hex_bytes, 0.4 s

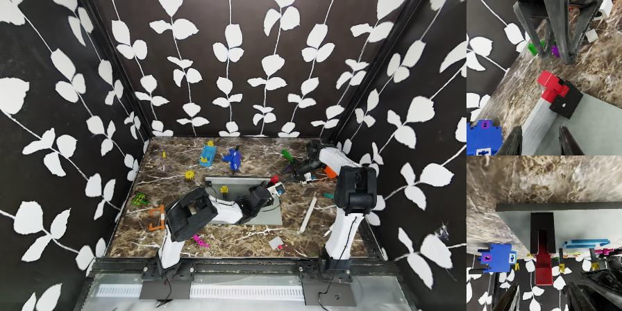R 254 775 504, -71 71 1, -4 -3 -100, 43. L 163 774 447, 48 38 79, 53 60 -60, 34. Camera 883, 1 77 63, 100 -1 0

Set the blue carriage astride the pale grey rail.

7F67FE7FC800800800881800800800800800800A07
